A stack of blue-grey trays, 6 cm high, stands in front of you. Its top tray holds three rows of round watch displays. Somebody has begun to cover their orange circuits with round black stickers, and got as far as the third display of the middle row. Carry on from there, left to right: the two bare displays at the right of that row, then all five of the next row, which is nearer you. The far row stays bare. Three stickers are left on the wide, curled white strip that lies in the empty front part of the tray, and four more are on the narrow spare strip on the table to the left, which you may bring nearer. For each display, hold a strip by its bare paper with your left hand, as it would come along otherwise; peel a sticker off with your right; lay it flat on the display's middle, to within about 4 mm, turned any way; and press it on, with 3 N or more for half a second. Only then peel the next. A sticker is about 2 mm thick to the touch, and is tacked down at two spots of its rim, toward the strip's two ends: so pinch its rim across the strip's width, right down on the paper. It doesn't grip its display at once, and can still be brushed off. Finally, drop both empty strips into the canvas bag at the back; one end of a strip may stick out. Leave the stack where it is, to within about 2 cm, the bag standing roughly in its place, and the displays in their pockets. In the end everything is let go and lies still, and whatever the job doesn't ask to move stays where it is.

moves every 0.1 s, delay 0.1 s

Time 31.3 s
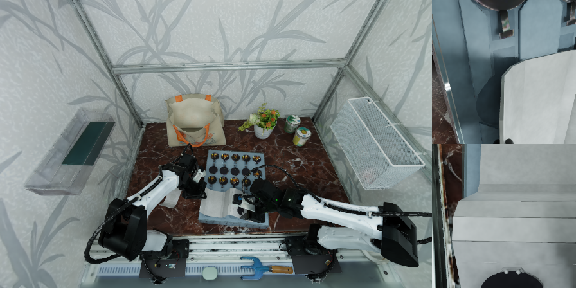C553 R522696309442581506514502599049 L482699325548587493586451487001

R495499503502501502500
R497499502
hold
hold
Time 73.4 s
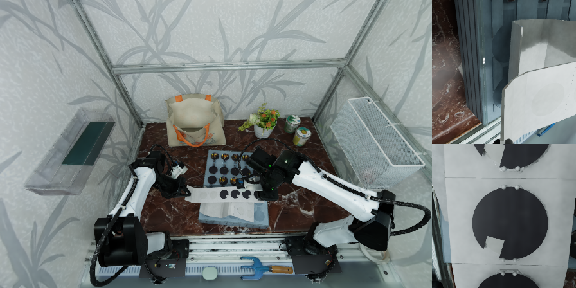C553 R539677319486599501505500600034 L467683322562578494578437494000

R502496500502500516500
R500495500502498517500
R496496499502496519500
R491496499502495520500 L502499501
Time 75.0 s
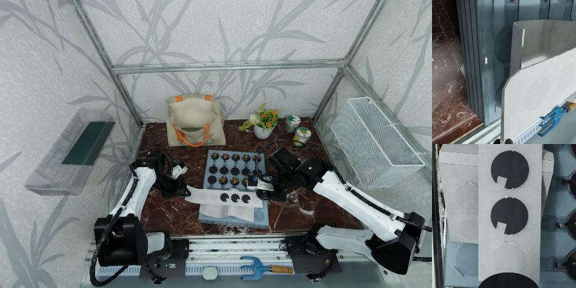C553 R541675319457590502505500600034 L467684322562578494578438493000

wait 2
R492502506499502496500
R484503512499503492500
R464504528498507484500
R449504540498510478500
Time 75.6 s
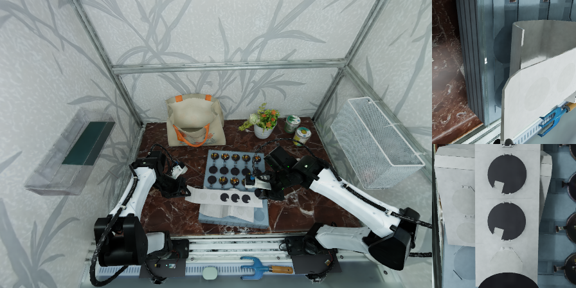C553 R538676321460592501505501600034 L467684322562578494578438493000

R441506549498514474500
R443510550498517470500
R458518541498516472500
R472526531497514474500
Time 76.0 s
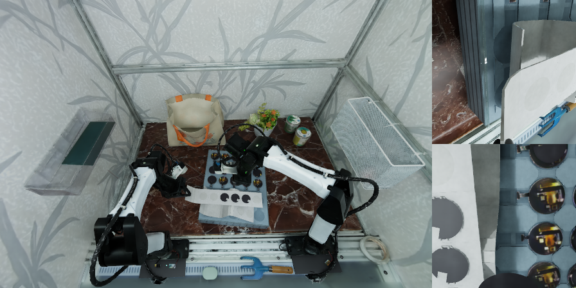C553 R513677337479598502513501599034 L467684322562578494578438493000

R492538517496510479500
R498543511497507484500
R501546506498504488500
R498547508499503491500
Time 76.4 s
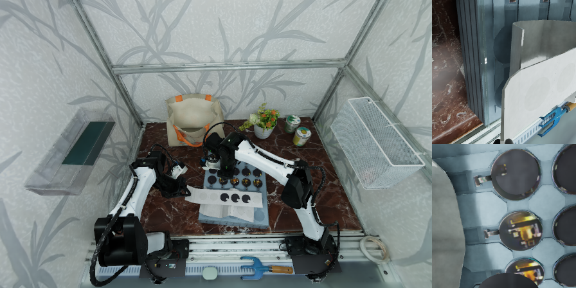C553 R506688345494600499522502598034 L467684322562578494578438493000

R498542509500502493500
R498536509500502495500
R501528509501502496500
R502522508501501496500
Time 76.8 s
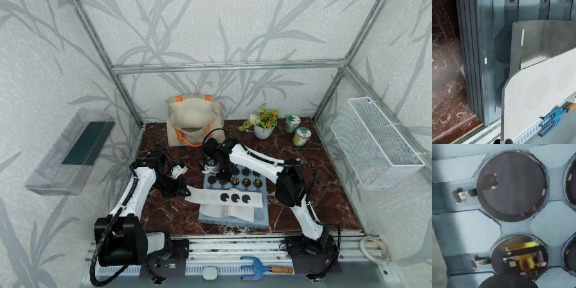C553 R505698346498600498522502597034 L467684322562578494578438493000

R503518506501501496500
R504515505500501495500
R505514503500501495500
R506513503500501495500
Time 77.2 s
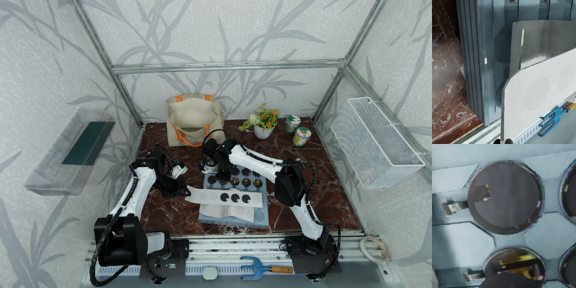C553 R504700347497600499523502597034 L467684322562578494578438493000

R506512503500501495500
R506512502500501495500
R505511501500501495500
R504507500500501496500
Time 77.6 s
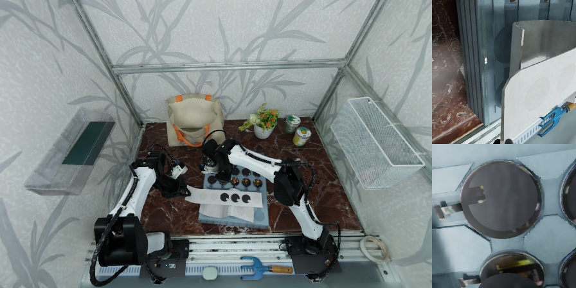C553 R504701348499600499523502597034 L467684322562578494578438493000

R503503500
R502500499
R501498498
R501498498
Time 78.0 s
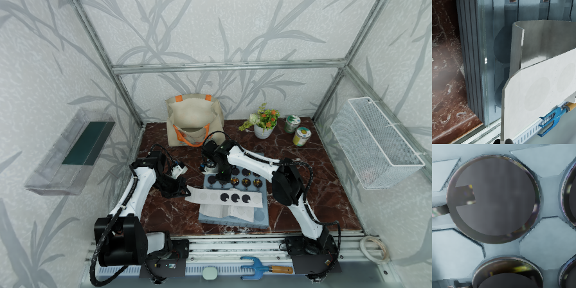C553 R505703348501600499523501597034 L467684322562578494578438493000

R501499498
R500499498
hold
hold
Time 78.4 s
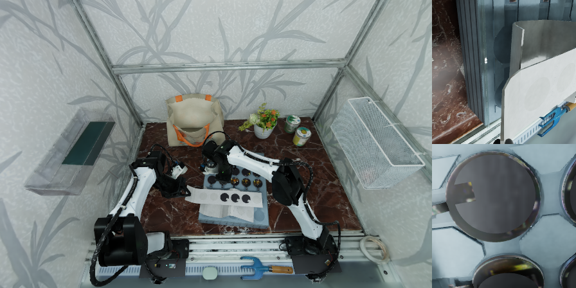C553 R506703348502600499524501597034 L467684322562578494578438493000

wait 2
R499499501
R499499501
R498499501
R498499502
R498499502
R498499502
R497499502
R498499502
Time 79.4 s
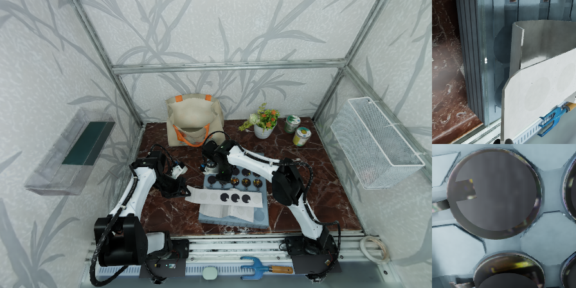C553 R506703348502600499524501597034 L467684322562578494578438493000

R498500501
hold
hold
hold
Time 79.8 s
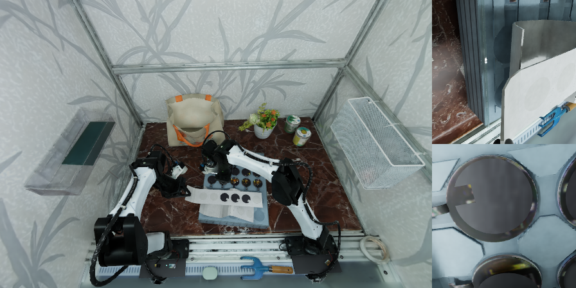C553 R505703348501600499524501597034 L467684322562578494578438493000

hold
hold
hold
R500500500500500500514
R500500500500500500509
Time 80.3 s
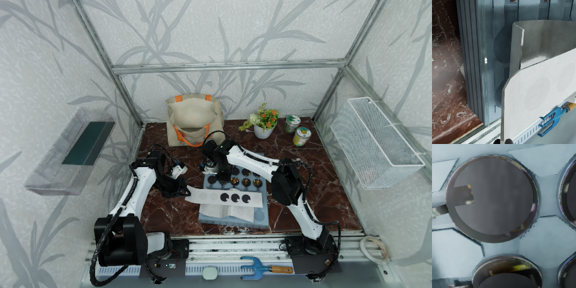C553 R505703348502600499524501597036 L467684322562578494578438493000

R500500500500500500505
hold
hold
hold
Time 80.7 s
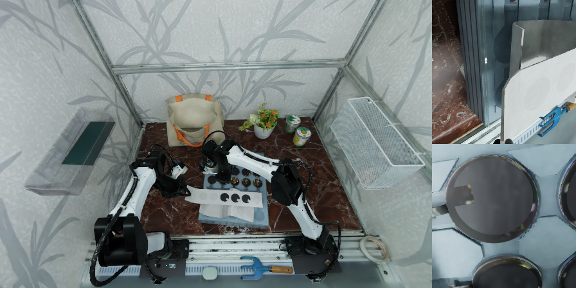C553 R505703348502600499524501597044 L467684322562578494578438493000

hold
R500496500
R500492500
R499492501
R497495501
R498499500499500500464
R500501499499500499464
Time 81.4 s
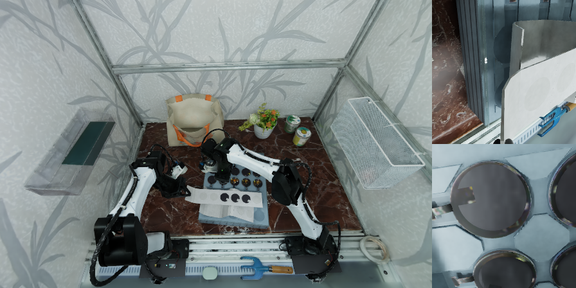C553 R504700349501600499524500597035 L467684322562578494578438493000

R501501499499500499482
hold
hold
hold
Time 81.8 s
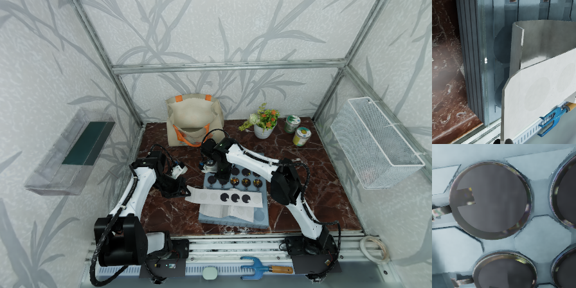C553 R504701349502600499524501597007 L467684322562578494578438493000

R500507500
R500514500
R500519500
R500521500
R498514502
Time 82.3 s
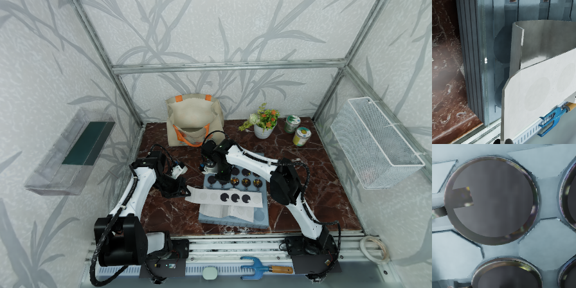C553 R505703348503600498524501597007 L467684322562578494578438493000

R497510502
R498510502
R498510502
R498510502
R498510501
R498510501
R498510502
R498510502
R498510502
R497510502
R497510502
R497510502
R497510502
R497500502
R497489502
R500469500501499502500
R503451497501498503500
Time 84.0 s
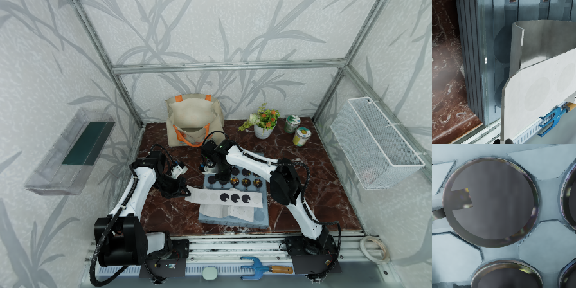C553 R505702349502600498524501597007 L467684322562578494578438493000

R517440482501494505500
R530435467501490508500
R545444449501488510540
R550453442503488513540
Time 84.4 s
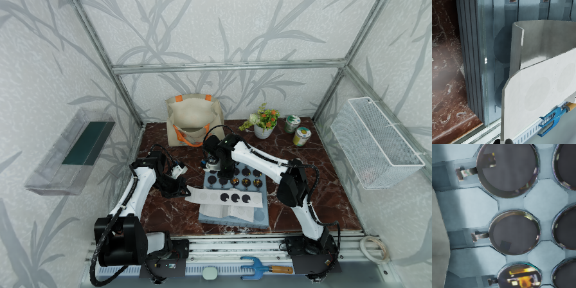C553 R510689344500600499520501598015 L467684322562578494578438493000

R547472442503488513525
R538486447504489514505
R520504462504490512500
R509515474503492511500
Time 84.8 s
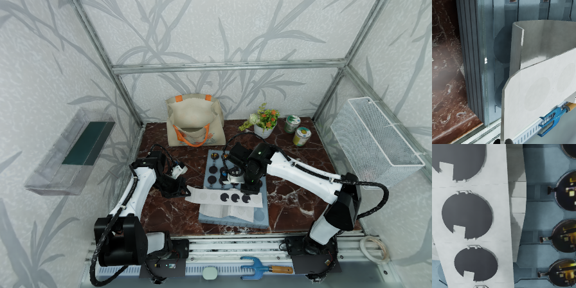C553 R529680325493600499512501599049 L467684322562578494578438493000

R495522489503494509500
R488525497503496508500
R485517501503497508500
R485510502503497508500
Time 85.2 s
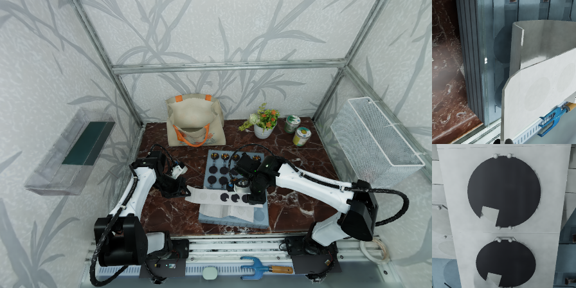C553 R532688320490600499508501600049 L467684322562578494578438493000

R487507502503498507500
R490508500502498505500
R492506498501498504500
R493504498501498504500
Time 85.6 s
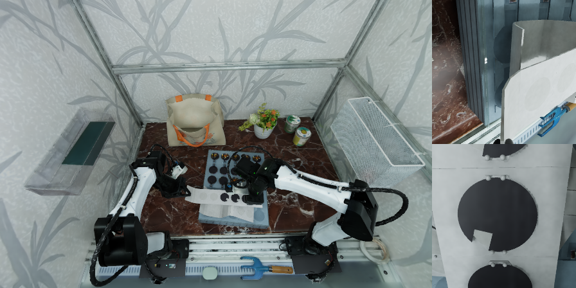C553 R530691321487599501507500600049 L467684322562578494578438493000

R495503498500498503500
R496503498500498503500
R496502497500498503500
R496502497500498503500
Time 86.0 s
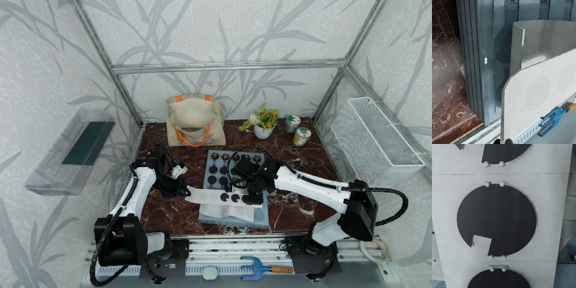C553 R529691321486599502507499600049 L467684322562578494578438493000

R496501497500498502500
R497499498
R498498499
hold
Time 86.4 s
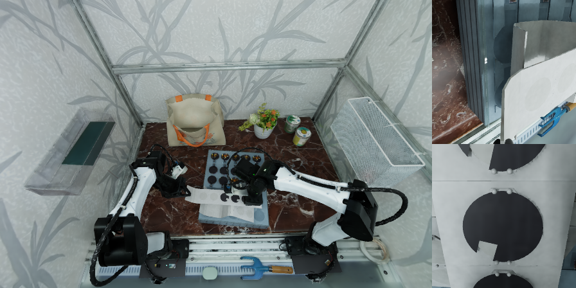C553 R528692321485599501506499600049 L467684322562578494578438493000

hold
hold
hold
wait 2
R501499500500500501481
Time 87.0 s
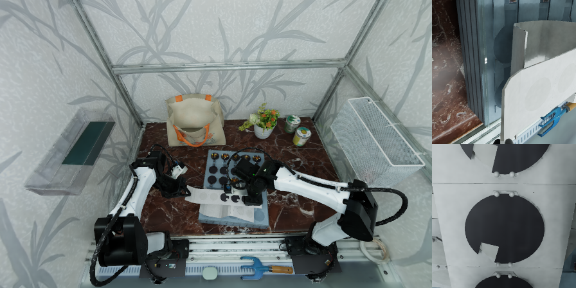C553 R528692321485599501505499600049 L467684322562578494578438493000

R501499500500500501481
R500499500500500500489
hold
hold
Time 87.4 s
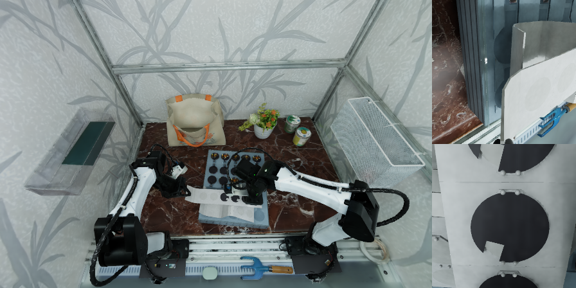C553 R528692320484599501505500600034 L467684323562578494578438494000

hold
R500491501500501504506
R501483501501500508500
R501473500501500514500
R501468500501500518500
R501469501501499520500
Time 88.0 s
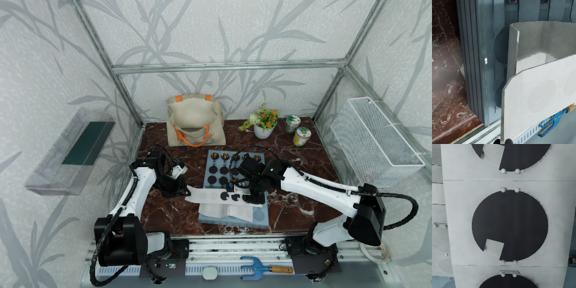C553 R528686320475597502505499600034 L467684323562578494578438493000

R501473502500499520500
R497481510499500509500
R492487517498500499500 L498501499
R479496534496501482500
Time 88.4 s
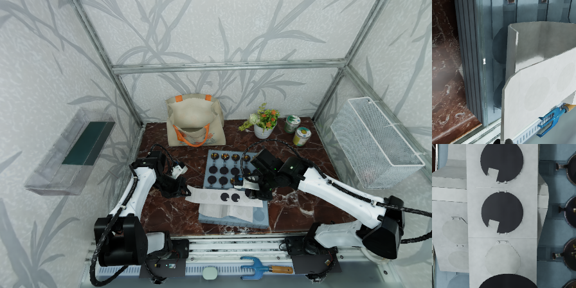C553 R529677322460592504506498600034 L467684323562578494578438493000

R474505549495503469500
R479520550495504463500
R491532539495504463500
R507542522496504472500
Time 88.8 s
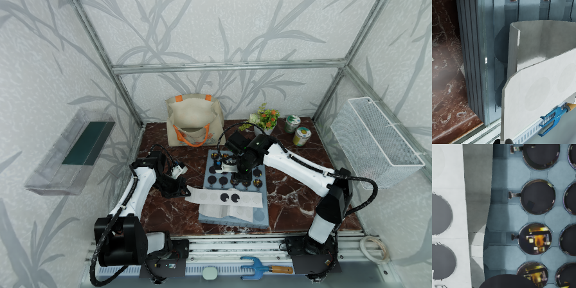C553 R516678339481598502507499600034 L467684322562578494578438493000

R511545514497503481500
R511548509498503489500
R506551511499502493500
R502546513500502496500
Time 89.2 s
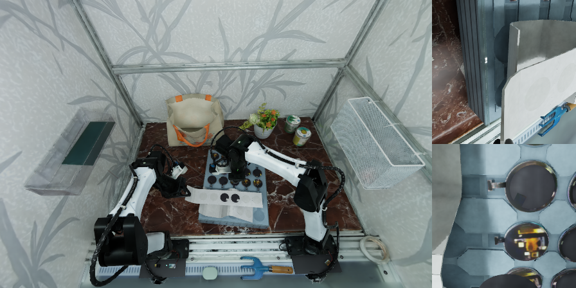C553 R517690343499600498508502600034 L467684322562578494578438493000

R501538515501502498500
R502528515
R503523514
R503519510
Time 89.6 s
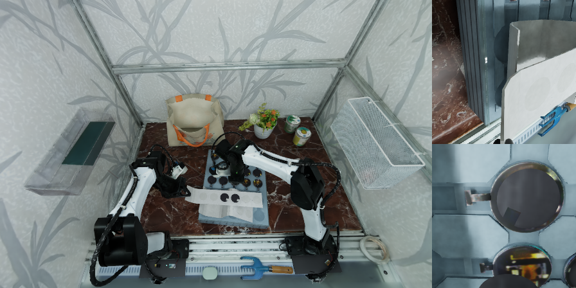C553 R518698345499600499509501600034 L467684322562578494578438493000

R504517507500501497500
R504515504499500496500
R505514503499501496500
R505514503499501496500
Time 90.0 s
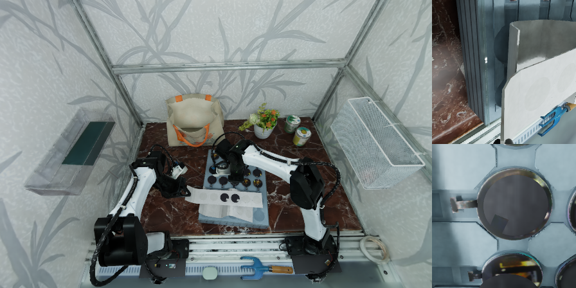C553 R517700346498600500509500600034 L467684322562578494578438493000

R505513502499501496500
R505511502499501497500
R504507501
R502503501
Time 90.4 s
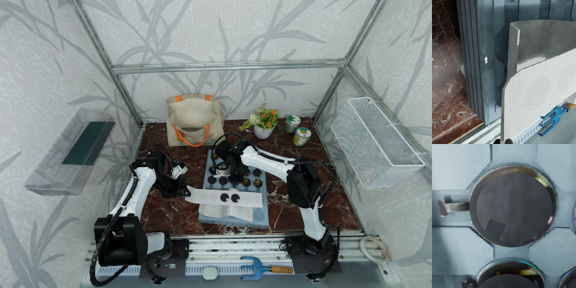C553 R518703347501600499509501600034 L467684322562578494578438493000

hold
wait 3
R500500499
R501500498
hold
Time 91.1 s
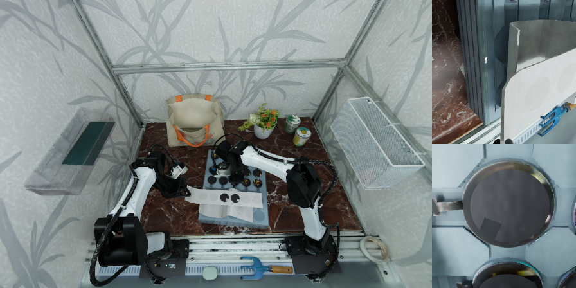C553 R519703347501600499510501600034 L467684322562578494578438493000

hold
R499497500
R499497500
R499497500
R499497500
R499497500
R499497500
R499497500
R499497500
R499497500
R499497500
R499497500
R500497500
R500497500
R500497500
R500498500
R499498500
R500498500
R500498500
hold
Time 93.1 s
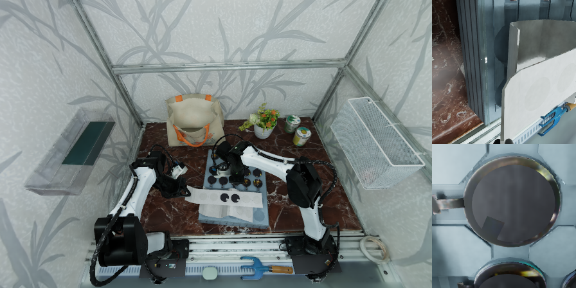C553 R519703347502600499510501600034 L467684322562578494578438493000

hold
hold
hold
hold
R500501500499500500514
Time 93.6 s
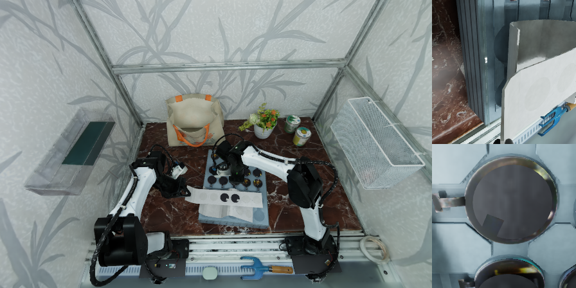C553 R519703347501600499510501600034 L467684322562578494578438493000

R500501500499500500509
R500501500499500500505
hold
hold
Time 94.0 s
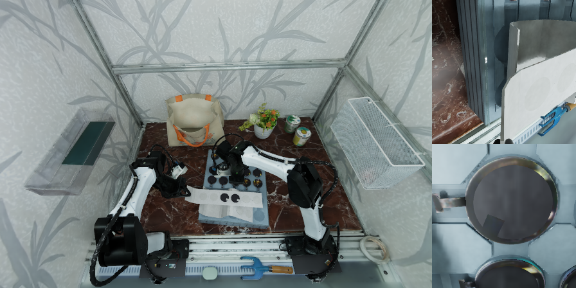C553 R519703347501600499510501600044 L467684322562578494578438493000

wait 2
R500497500
R500493500
R499493500
R498495500
R499498499499500499464
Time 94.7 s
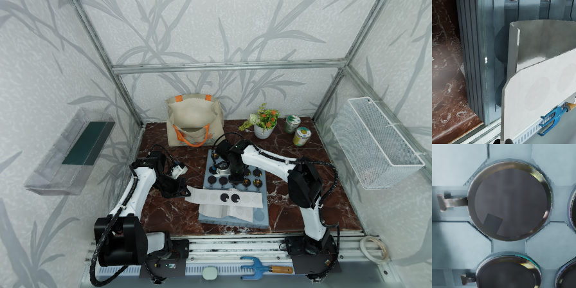C553 R518701347500600499510501600044 L467684322562578494578438493000

R500500499499500498464
R501502498499500498482
R501503498
R501504498
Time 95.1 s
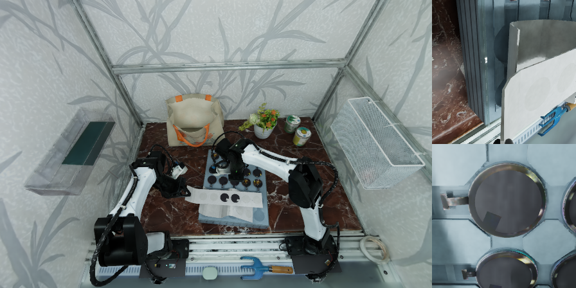C553 R518700347500600500510500600007 L467684322562578494578438493000

R501504498
R500511499
R500518499
R500523500
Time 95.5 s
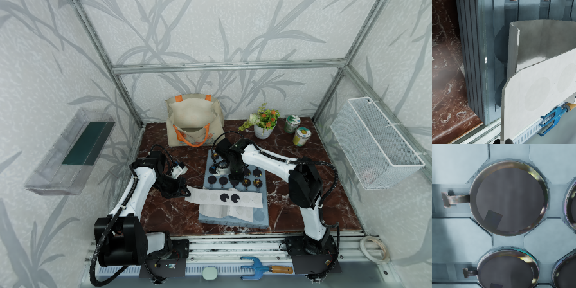C553 R518700347500600499510501600007 L467684322562578494578438493000

R501527500
R500522501
R499516501
R499512501
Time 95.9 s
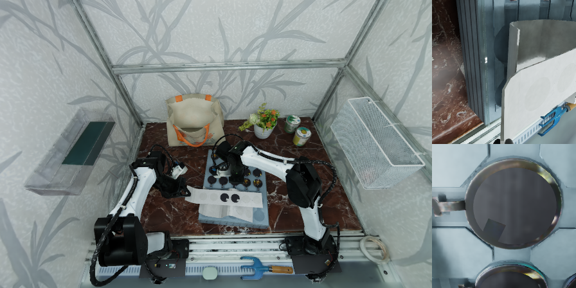C553 R519704347501600498510502600007 L467684322562578494578438493000

R499512502
R499512502
R499512502
R499512501
R499512501
R500512501
R500512501
R500512500
R500512500
R500512501
R500512501
R500501501
R500491500
R499466496501499501500
R499443491501499503500
R501430474501498505500
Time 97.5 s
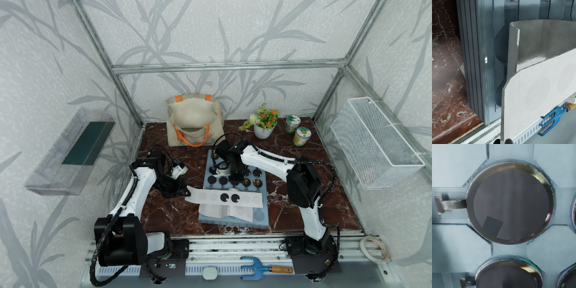C553 R518700347501600499510501600007 L467684322562578494578438493000

R504423456501497507500
R506440434500497508540
R505459425500497508540
R505492436498499506525
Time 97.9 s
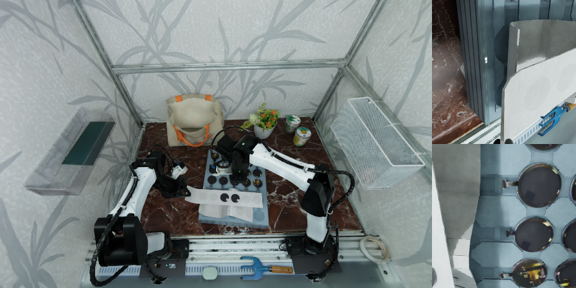C553 R517681336493600502506498600035 L467684322562578494578438493000

R501513455498501504505
R495524481500503504500
R491526496502503505500
R489515502503502506500
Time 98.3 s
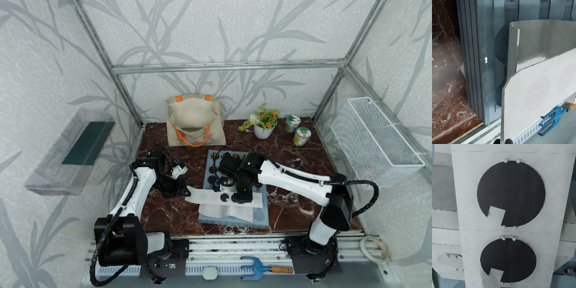C553 R520686320494600498504502600050 L467684322562578494578438493000

R488507503503501506500
R489503502503500506500
R492505500502500504500
R495504499501500503500
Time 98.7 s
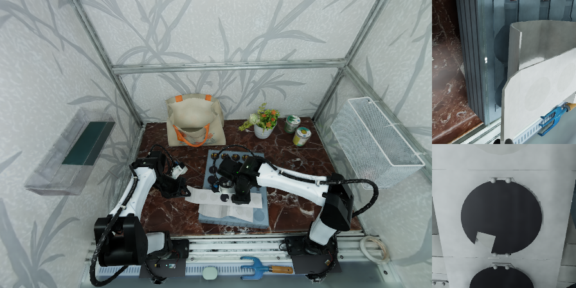C553 R518690321491600500506501600050 L467684322562578494578438493000

R496500498
R496499498
R497499498
R497499498
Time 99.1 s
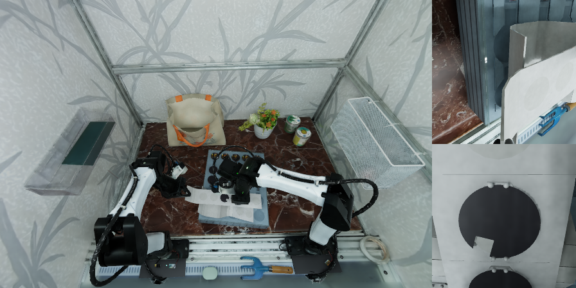C553 R518691322491600500506500600050 L467684322562578494578438493000

R497499498
R498498497
R498498498
R499497498
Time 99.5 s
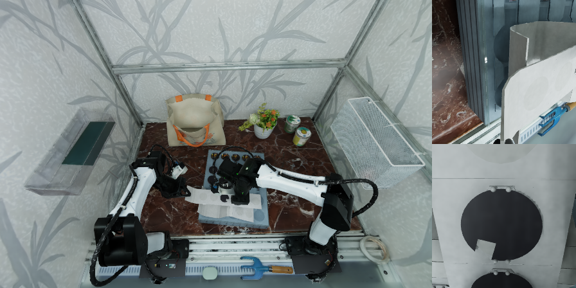C553 R517692321490600501506500600050 L467684322562578494578438493000

R500496499
R500497500
R500497500
hold
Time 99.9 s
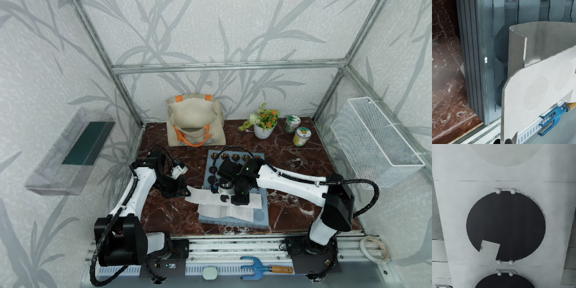C553 R517691321489599500506500600050 L467684322562578494578438493000

hold
hold
R501499500500500500481
R501499500500500500481
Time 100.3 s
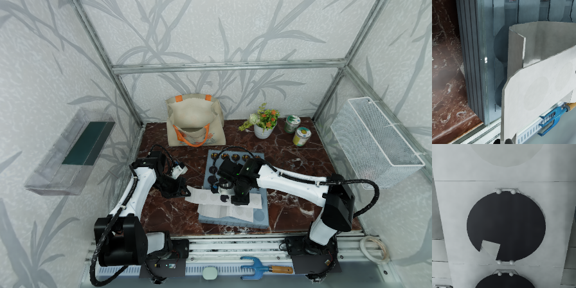C553 R517691321489599500506500600046 L467684322562578494578438493000

R501499500500500500489
R501500501
hold
hold
